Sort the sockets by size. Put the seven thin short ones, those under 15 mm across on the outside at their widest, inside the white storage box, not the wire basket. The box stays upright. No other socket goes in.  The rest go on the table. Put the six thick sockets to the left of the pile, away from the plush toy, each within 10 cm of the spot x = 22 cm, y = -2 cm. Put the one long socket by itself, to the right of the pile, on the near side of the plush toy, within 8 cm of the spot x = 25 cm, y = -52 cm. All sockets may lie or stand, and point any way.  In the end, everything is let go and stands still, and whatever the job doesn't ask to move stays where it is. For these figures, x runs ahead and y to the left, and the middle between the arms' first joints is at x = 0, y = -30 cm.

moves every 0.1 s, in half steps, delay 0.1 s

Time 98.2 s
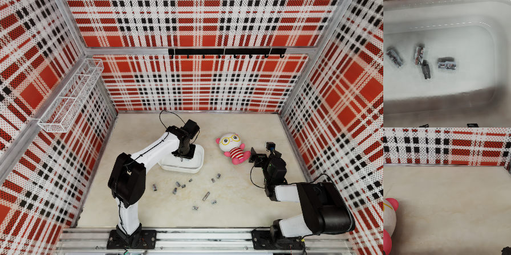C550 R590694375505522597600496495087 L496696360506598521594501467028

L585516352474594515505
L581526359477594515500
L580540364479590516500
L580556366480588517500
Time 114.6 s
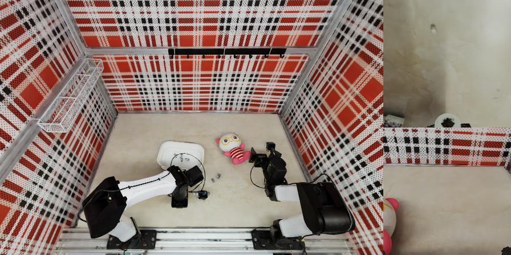C550 R590694375505522597600496495087 L482712315498600499515500401016

L371480520500388500490
L373486521500388500490
L373490521500388500490
L370502522500390500490
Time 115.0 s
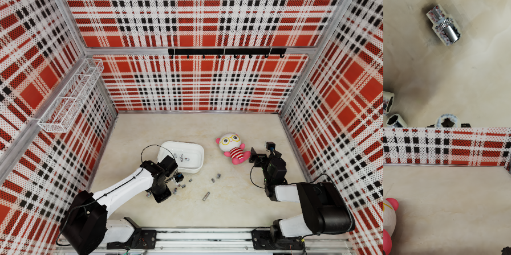C550 R590694375505522597600496495087 L460710319498600498568500427016

L366510520501392498490
L387532517501412498490
L411548519504430498490
L454550521507458498490
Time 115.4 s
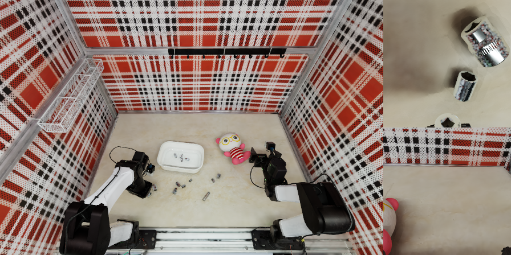C550 R590694375505522597600496495087 L440715321499600495596500471016

L482546521508476499490
L496524523511488499490
L499508523511492499490
L499498520508494499490
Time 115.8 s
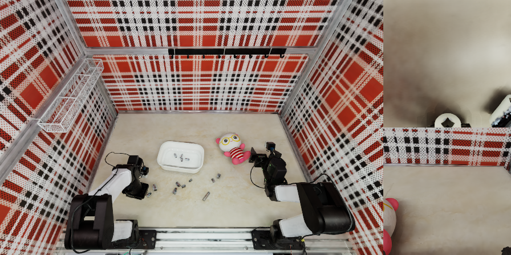C550 R590694375505522597600496495087 L437721322499600496598500478016

L500498513506494499490
L499498510504494498490
L499496507504494498490
L499496507504494498490
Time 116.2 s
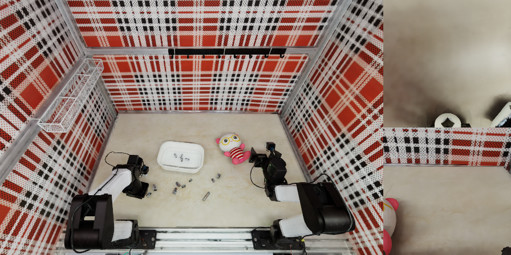C550 R590694375505522597600496495087 L437722322499600497598500479017

L499498507504496498490
L502498504
L502496501
hold
